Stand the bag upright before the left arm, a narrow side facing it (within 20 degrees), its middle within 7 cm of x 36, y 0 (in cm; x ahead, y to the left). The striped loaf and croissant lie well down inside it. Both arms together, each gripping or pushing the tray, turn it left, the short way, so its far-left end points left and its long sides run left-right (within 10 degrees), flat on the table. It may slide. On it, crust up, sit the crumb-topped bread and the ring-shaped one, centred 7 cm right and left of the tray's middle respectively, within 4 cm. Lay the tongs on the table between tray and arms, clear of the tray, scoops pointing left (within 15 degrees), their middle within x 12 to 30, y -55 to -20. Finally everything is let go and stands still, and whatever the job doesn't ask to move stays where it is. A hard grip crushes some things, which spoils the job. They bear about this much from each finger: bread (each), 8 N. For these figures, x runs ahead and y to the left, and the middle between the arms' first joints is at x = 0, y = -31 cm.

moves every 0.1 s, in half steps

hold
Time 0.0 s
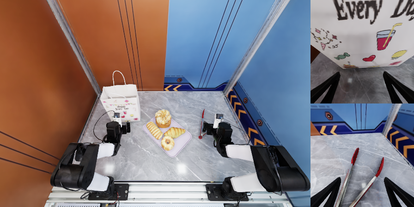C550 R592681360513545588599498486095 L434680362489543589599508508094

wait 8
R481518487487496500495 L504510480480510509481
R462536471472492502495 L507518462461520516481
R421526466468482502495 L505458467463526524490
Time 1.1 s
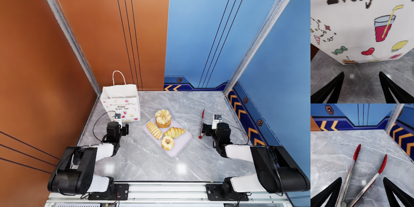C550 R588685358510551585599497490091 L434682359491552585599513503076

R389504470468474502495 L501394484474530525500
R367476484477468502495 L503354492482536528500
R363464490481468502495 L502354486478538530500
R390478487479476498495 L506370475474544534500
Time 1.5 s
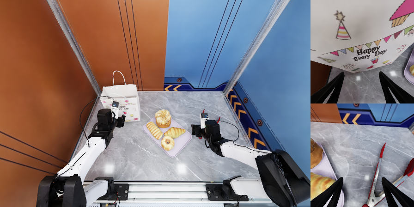C550 R565681356491559581599498512084 L434654362496551586596526489076

R416490481479482497500 L506378471470546536500
R440502475476488496500 L504372476477546535500
R445510472472490493500 L500362485485544535500
R418502476472482493500 L504414480484546532500
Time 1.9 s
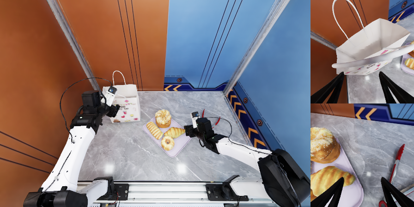C550 R552679353483566573597499523082 L433626363503553585586542471076

R390492482475476494500 L511470471476546529500
R396490484477478493500 L515492465472552530500
R415494482479482492500 L514476469475556531500
R438508471475484489500 L507438481487554530500
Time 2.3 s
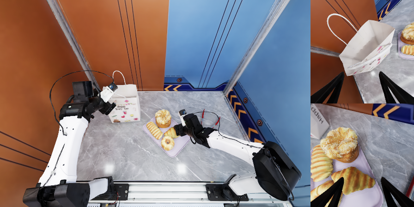C550 R534677352475572565593499537082 L432620361512562578570550449076

R447518465472484487500 L503420488497552528500
R421512462468478484500 L511440486499552527500
R392502462468472484500 L518464481498554525500
R367490469472468487500 L517480490508562532500
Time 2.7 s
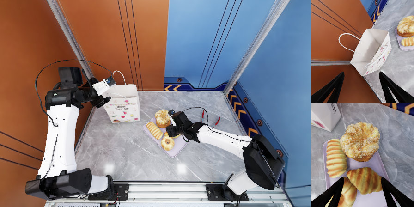C550 R522677350473579555588498547082 L431608362519561577552560439076

R362484473474468488500 L511478504519568537500
R394488481480476490500 L502534499517568532500
R420492484484482490500 L499590489511566528500
R467504482487490491500 L502612481501552517500
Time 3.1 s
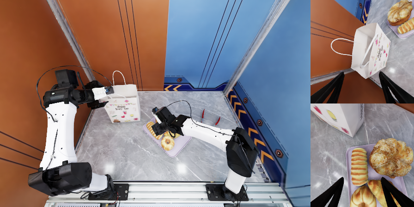C550 R499673349466583544580501560082 L429618362532564570521567429076

R492508484489494490500 L506592480501540511500
R507510486491498491500 L512526488511528506500
R506508489494498492500 L514492491514520502500
R501504493495498494500 L514478491513512500500
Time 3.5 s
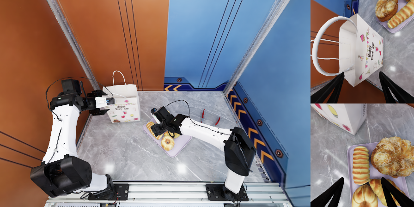C550 R499674348467585541579501561082 L429628361537566565510567426076

R499502494496498495500 L513478490510508498500
R500502496 L513482490505506497500
R502502495 L512484488505506496500
R500502496 L508488490503504497500
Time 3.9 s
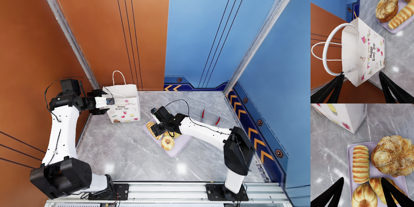C550 R499674347468586540579501561082 L429626361538564566508569428076

L507492490
L504498494
L503504497
L501506497
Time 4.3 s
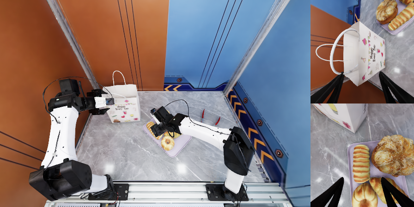C550 R499674347468586539579501562082 L430624360540563567508571430076

L500506500
L500506500
L498504501
L498504501
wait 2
R489510509504500505500 L498512510
R479520516508500507500 L496522520500502500500
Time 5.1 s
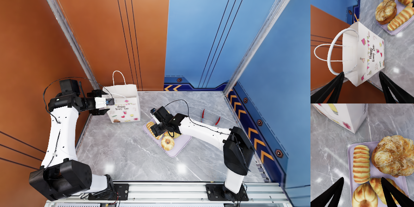C550 R498674347468586540579501562082 L430625360540563566508570429076

R478550515505500506500 L496542539
R484580508503500501500 L494556558500506500500
R494594501 L493560565
R496590502497500495500 L493554565
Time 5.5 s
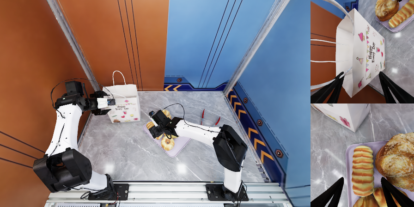C550 R495683349467585541578501562082 L429633365541565564508567427076

R496566506 L498538554505504502500
R496548511 L501528546508504503500
R497536508503502501495 L503516525508502503495
R501534506500502500495 L503512507503502503495
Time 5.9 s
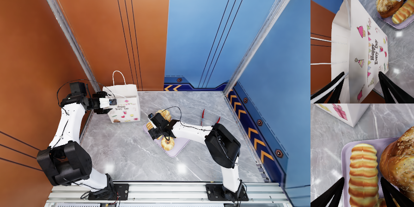C550 R494691350467586540578501562080 L428638370541564565507568427074

R505530502499502498495 L504506480501502502486
R509522500498502496495 L507498462501502502488
R511514499499502498495 L509498434501502502479
R509510500499502498495 L512496415501502502484
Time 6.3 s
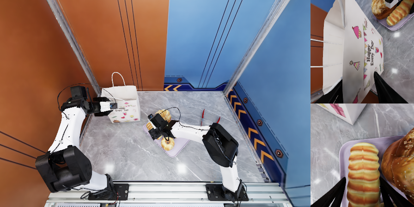C550 R493693350468586540578501562072 L430641364542565563507567426049

R509510500499502498495 L508506402498502501477
R508510498499502498495 L509518399497502499484
R508510498499500498495 L511532400496504500477
R508510498499500498495 L514542401496504500484
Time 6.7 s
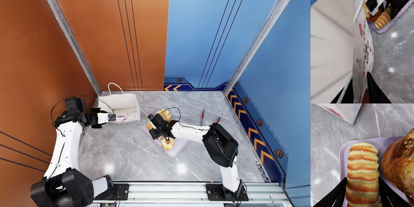C550 R493693350467586540578501562065 L430644347541567562508565425019

R508510498499500498495 L514544410496504500477
R505508497499500498495 L511546418496504500485
R505506496499500498495 L509536439497506499500
R505504496499500498495 L510530454499506498500
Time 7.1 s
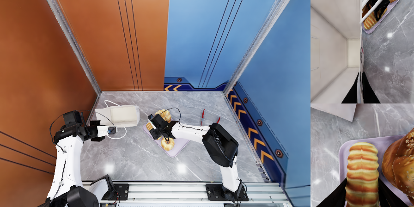C550 R493694350467586540578501562060 L431651335540569560508563422002

R505504496 L509514476502506499500
R505504497 L509510485
R510506493496500495500 L502496499502494499499
R515510489494500492500 L496486506506484499499
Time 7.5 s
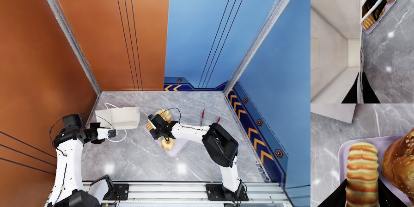C550 R494694350467585540578501562058 L432652333540568562508565424002

R515494484494500492500 L502482510512474503499
R517474484493500490500 L503476516521468508499
R517442485495498494500 L513482523525464511499
R517410485496496495500 L512488532527460512499
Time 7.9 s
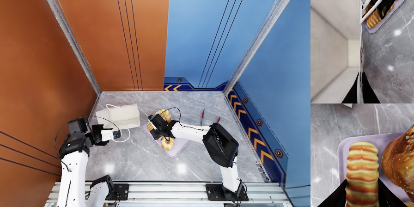C550 R495694349469587538578500562058 L435651332533564569513570429002

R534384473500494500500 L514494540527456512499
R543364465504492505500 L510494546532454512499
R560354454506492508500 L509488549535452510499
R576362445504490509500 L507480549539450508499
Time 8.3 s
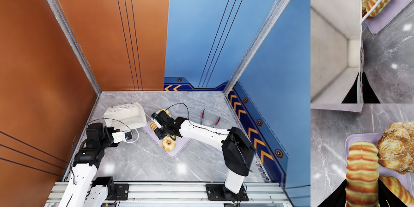C550 R501680343470588536576499565058 L443657334521560577515576436002

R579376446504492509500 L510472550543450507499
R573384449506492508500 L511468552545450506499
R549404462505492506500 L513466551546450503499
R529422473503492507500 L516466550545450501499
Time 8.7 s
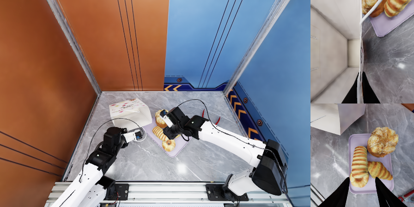C550 R513663336467586538574499567057 L451660337509552585516584448002

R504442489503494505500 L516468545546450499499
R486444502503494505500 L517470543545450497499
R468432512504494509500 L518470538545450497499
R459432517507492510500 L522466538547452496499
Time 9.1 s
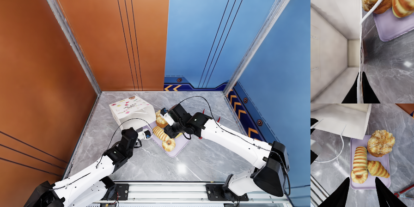C550 R514657336466586537573499569057 L459665341493544590516589458002

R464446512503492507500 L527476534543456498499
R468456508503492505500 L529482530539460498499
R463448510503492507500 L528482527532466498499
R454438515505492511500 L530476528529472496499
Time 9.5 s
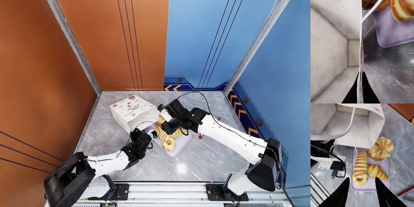C550 R510653339465586537571499570057 L465672344480536591512593466002

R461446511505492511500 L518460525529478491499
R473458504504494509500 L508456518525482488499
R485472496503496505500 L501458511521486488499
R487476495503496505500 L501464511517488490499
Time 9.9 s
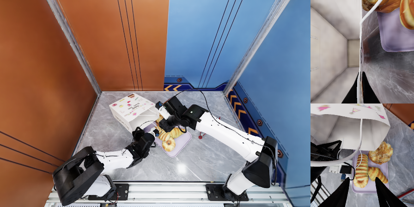C550 R507650340463585537570499571057 L467671346475531592514595472002

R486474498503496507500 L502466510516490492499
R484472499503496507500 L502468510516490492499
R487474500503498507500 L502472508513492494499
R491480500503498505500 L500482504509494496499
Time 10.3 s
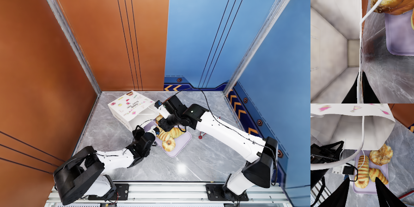C550 R505647340461584538569500572057 L468668346474526593517596478002

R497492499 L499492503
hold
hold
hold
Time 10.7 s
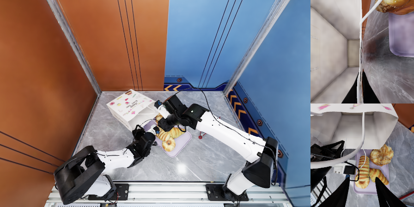C550 R505647340460584537569501572057 L467667347472524593518596480002

hold
hold
R512522492488504488524 L488502503494506501499
R523546483475506474524 L477504506492512502499
R524568485464510466513 L446500507491510500499
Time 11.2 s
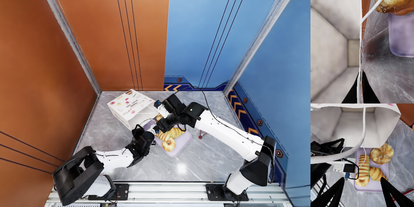C550 R505648340464587534569501572080 L466666348474526593519596479002

R526588486457512458500 L418496505491506500499
R524592489456514457500 L413494503495502498499
R523586492458514458500 L423494500496500500499
R516572497466512465500 L456506496495504503499
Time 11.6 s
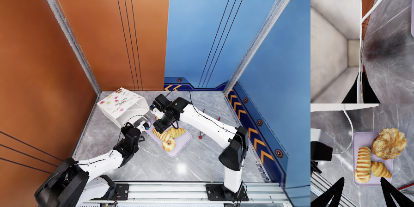C550 R504659341481597518572501569080 L451663349469526592523595481002

R512562503472510473500 L484514494493508503499
R514542498480508481500 L500516491493510503499
R516528492487506486500 L500516491493508503499
R521516488491506489500 L500514491494506505499
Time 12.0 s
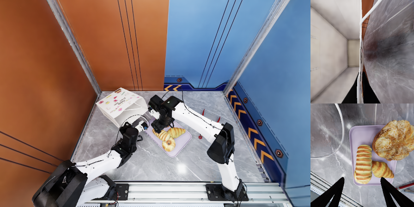C550 R503665341488599512573501568080 L450663350471527592523595480002

R518512492492506493500 L498514490495506504499
R515512493493506494500 L498512492495504504499
R514512496495506494500 L498506496
R512510497496504495500
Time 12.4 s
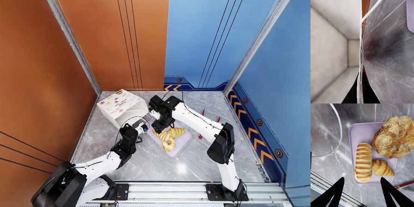C550 R504665340490599510574501567080 L450665348472528592520595477002

R510510498496504495500
R507510501
R504510500
R503506501
